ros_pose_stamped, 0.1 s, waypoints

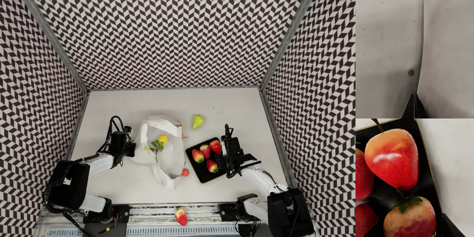R 240 -250 41, 41 6 -91, 15 -99 0, 64. L 331 233 29, 61 -12 -78, -20 -98 0, 2. Camera -111 -29 978, 54 1 -84, -1 -100 -2
right_pose: {position: {x: 0.2398, y: -0.2505, z: 0.0414}, orientation: {x: -0.975, y: -0.072, z: -0.210, w: 0.017}}
right_gripper: {position: 0.0636}
left_pose: {position: {x: 0.3307, y: 0.2325, z: 0.0291}, orientation: {x: 0.940, y: -0.093, z: 0.326, w: 0.034}}
left_gripper: {position: 0.0020}

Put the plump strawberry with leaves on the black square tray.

right_pose: {position: {x: 0.2398, y: -0.2496, z: 0.0425}, orientation: {x: -0.975, y: -0.069, z: -0.211, w: 0.018}}
right_gripper: {position: 0.0614}
left_pose: {position: {x: 0.3315, y: 0.2325, z: 0.0298}, orientation: {x: 0.940, y: -0.094, z: 0.326, w: 0.032}}
left_gripper: {position: 0.0000}
